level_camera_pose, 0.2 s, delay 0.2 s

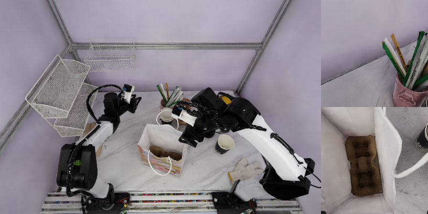R 103 545 317, -46 86 23, 44 0 90, 85. L -125 630 577, 55 23 80, 83 -1 -56, 30. Camera 876, 0 78 63, 100 0 0
R526636329454586523544500590085 L469657394555523580583499444030

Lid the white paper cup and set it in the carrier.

R541639333461589524558503582085
